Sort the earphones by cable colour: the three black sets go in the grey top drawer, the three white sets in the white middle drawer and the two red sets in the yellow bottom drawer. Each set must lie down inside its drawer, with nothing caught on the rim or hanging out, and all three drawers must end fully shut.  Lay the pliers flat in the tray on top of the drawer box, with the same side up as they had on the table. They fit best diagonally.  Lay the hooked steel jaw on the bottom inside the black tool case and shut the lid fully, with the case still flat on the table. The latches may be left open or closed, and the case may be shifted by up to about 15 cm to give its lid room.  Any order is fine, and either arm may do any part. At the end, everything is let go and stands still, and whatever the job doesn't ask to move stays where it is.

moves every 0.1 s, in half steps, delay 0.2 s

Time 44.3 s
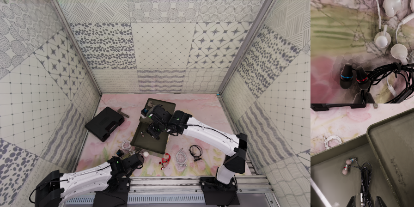C550 R496660340457582537564500576024 L469715303513593535570466563007

L500440493
L500408496
L501420498
L492454497
L500500500500500500500
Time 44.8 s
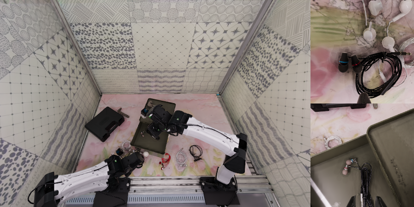C550 R496660340457582537564500576024 L471705303517592535570464562000

L500500500500500500500
L505498503
L503492502
L505492503
R508504469496490495505 L503492502
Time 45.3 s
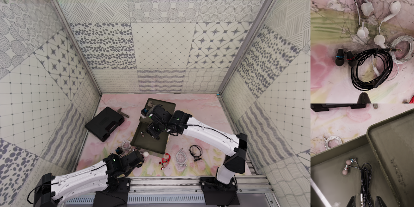C550 R496660340457582537564500576024 L470705302515593534571466562000

R512508439494480491505 L503492502
R518510419491474487500 L503492502
R526512398492468483505 L502492504
R534512394491466480505 L502492504
R538514399491466480500 L502492504
R543518399490466479506 L503492502
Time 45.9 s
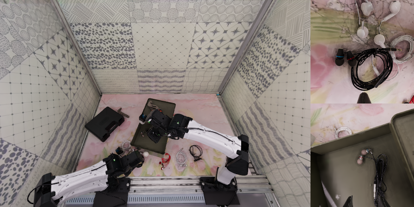C550 R496660328456585529554500584032 L471705302515593534571466562000

R544522397491466477505 L503494502
R544522400491466477500 L502496504
R539518427492476483500 L499498502
R534514458494486487500
R529528480496494491500
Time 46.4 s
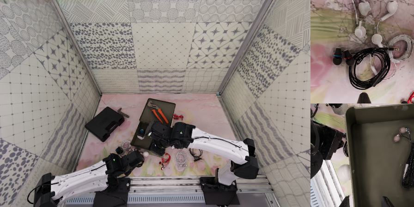C550 R498662311458590516535500594037 L471705303516593534571465562000

R526542486498496492500
R523554486497496493500
R514552490
R508530491
R506510494
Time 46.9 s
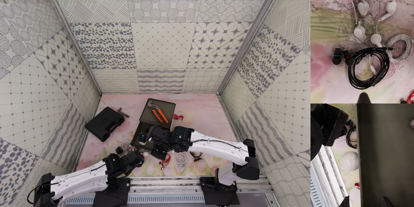C550 R501671309463592514534500594037 L471704303516592535570465562000

R511496512501496503489
R520496532502498501489
R527498543500498500489
R530498554501498498494
R527498550501496498492 L500498500489498502514
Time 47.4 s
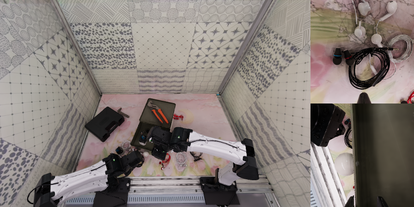C550 R501672313462591513534501594025 L471704303516592534571465562000

R524498544501494498494 L500496500478498505510
R521498534501494498500 L502498501474498507507
R517500525501494498495 L502502494472504506509
R513502520500494496495 L502504489476506504509
R513502517 L500504488479506503505
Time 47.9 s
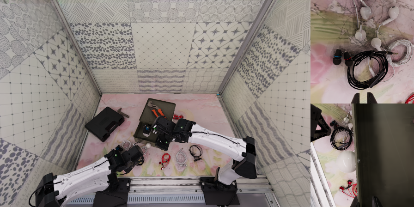C550 R505671323461591514534500594015 L471703304512596526568473568014

R513504517 L502502489479506503500
R515508514 L502502489482506503500
R515510514497498493500 L499502490482504503500
R512510507497498493500 L499500490473504505511
R511510502497498493500 L498498492462502507511
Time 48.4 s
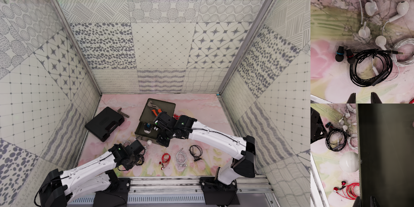C550 R505670327460590515533499594013 L471703305510598516569482570019

R509512496496498495500 L501500491468502506506
R509512496496498495500 L498504485477506502500
R509512496496498495500 L495504478488508500500
R509512496496500495500 L495502482493506500500
R509510496497500493500 L497504486493504500500
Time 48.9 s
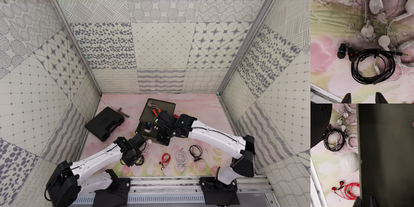C550 R505670327460590514533499595013 L472702305507600502569494572029

R508510495 L496504488493502500500
R507506497 L496504491494502501500
L495504492
L496504495
L497504498
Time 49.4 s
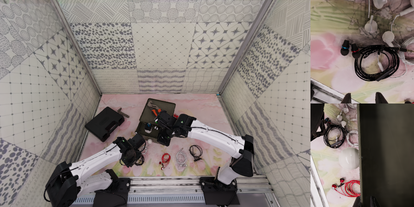C550 R507672327462592513532500595013 L472702304507600500570495571029

L498504499
L498504499
L498504499
hold
hold
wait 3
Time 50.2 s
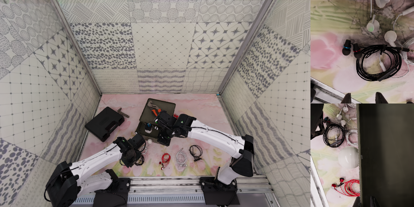C550 R507672327463592513533500595013 L471702304507600499570496571029

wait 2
L499530502500502500500
L499560502499504502500
L501566503499506502500
L510554511504506498500
L519542519507504493500
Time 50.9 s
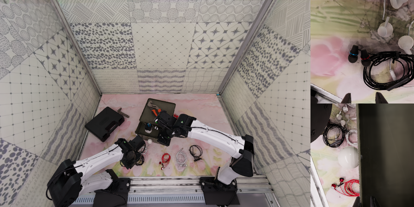C550 R507672327463592513533500595013 L469710301502600494571502571029

L519532519507502493500
L515524517506502494500
L512516515506502494500
L512516515506502494500
L514514516507500493500
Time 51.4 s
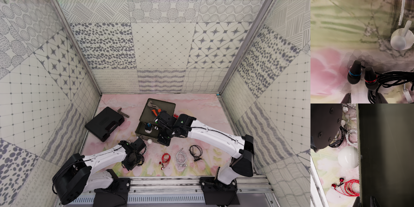C550 R507672327463592513533500595013 L470715302503600495571502570029

L512514515508500495500
L513514513508500495500
L512516515508500495500
L512516515508500495500
L512516515508500495500
L512514515508500495470
L512514515508500495470
L502516504503500499490
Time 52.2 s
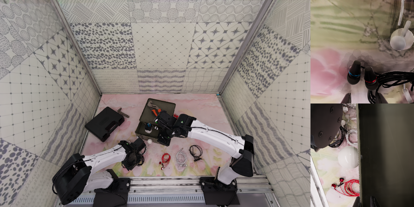C550 R507672327463592513533500595013 L471715303506600497572498570011

L499512502502500501492
L499514502502500501494
L501512506
L501514506
L501514506
